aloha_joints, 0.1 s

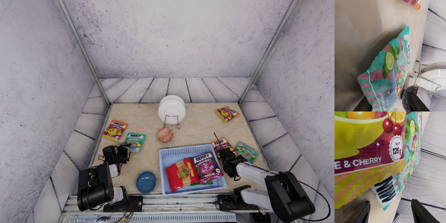R joints 15 71 16 -21 54 -22, 197 -394 34, 34 -74 -57, 30 -49 82, 55. L joints 19 80 12 30 31 -69, 306 321 38, 80 -27 -53, 50 -16 85, 44. Camera -125 68 900, 66 0 -75, -1 -100 -1
[0.336, 1.400, 0.213, 0.521, 0.544, -1.199, 0.51, 0.254, 1.240, 0.288, -0.359, 0.935, -0.387, 0.64]

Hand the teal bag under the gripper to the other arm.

[0.388, 1.306, 0.145, 0.479, 0.572, -1.174, 0.65, 0.125, 1.251, 0.258, -0.111, 0.860, -0.609, 0.65]
